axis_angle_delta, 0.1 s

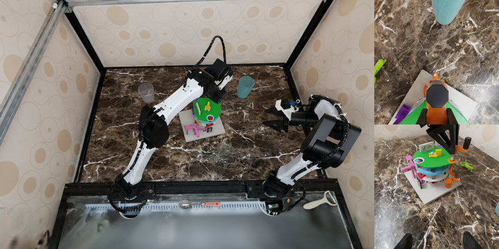R 274 -294 179, 33 87 -38, 94 -35 0, 58. L 396 -93 172, 33 -36 -87, -73 -69 0, 19. Camera -150 43 923, 47 1 -88, -2 -100 -2

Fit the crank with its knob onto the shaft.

right rotation: 0.61 0.79 0.01 0.1; gripper: 5.8
left position: -0.1 0.1 -0.6; rotation: 0.46 0.89 0.00 1.1; gripper: 0.0
